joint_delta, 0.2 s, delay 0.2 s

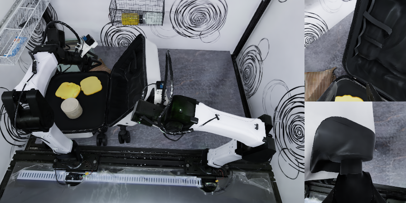R joints 80 79 89 -82 33 69, 137 -61 291, 59 14 -79, 13 -99 -9, 43. L joints 6 95 87 -48 46 47, 412 226 263, 45 -69 -57, -83 -56 2, 45. Camera -176 -43 894, 51 0 -86, 3 -100 2

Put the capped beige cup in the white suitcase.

R546568495665583515493 L500500500500500500499
